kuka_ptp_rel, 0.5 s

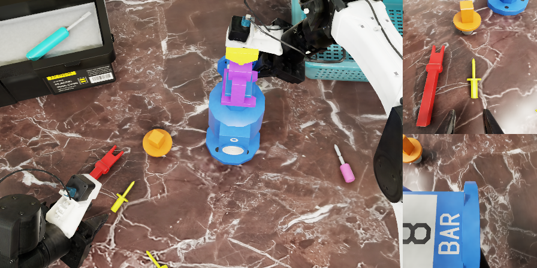R joints 14 135 122 -64 -32 -67, 468 -93 97, 4 56 -83, 100 -9 -2, 9. L joints -17 48 9 -4 14 14, 221 189 52, 60 -45 -66, -61 -79 0, 33. Camera 7 -2 857, 41 1 -91, 0 -100 -1

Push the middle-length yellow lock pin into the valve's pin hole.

R: GRIP(0.0)
L: PTP_REL {A1 -2.33, A2 -2.93, A3 -1.90, A4 -0.47, A5 -2.07, A6 -1.73}
L: GRIP(34.2)
